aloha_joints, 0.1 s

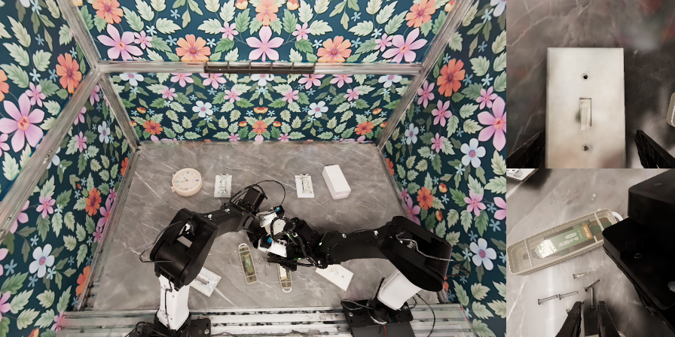R joints 49 95 34 9 -19 -21, 195 -3 25, 14 64 -76, 97 -23 -2, 16. L joints -39 111 63 -18 19 33, 295 8 21, 10 -47 -88, -97 -25 2, 87. Camera -108 106 923, 61 -8 -79, -11 -99 2
[-0.679, 1.940, 1.097, -0.312, 0.333, 0.570, 0.95, 0.847, 1.665, 0.592, 0.152, -0.324, -0.363, 0.17]

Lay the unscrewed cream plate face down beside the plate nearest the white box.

[-0.679, 1.940, 1.096, -0.294, 0.323, 0.563, 0.94, 0.848, 1.653, 0.597, 0.146, -0.323, -0.362, 0.17]
